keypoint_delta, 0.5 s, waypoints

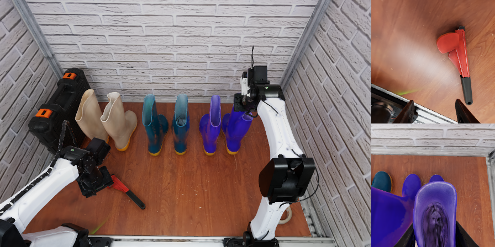R 237 621 593, -2 81 59, 100 1 3, 47. L -309 779 299, -2 100 3, 83 1 56, 51. Camera 892, 1 78 62, 100 -1 0

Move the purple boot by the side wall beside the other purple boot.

R488515499543495507457493505 L500500500505500502498500497
